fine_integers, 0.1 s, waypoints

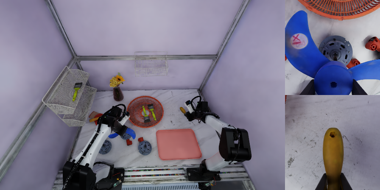R 401 -279 79, 56 27 -78, 42 -91 -1, 20. L 245 227 142, 26 -16 -95, -54 -84 -1, 51. Camera -109 88 906, 66 -1 -75, -1 -100 0
40070,-27864,7862,-27646,-6114,-9674,2008,24520,22689,14248,29038,-8601,4568,5076

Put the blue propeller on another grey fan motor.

40156,-27900,7901,-27682,-6066,-9697,0,24373,23242,14759,28702,-8632,4954,990
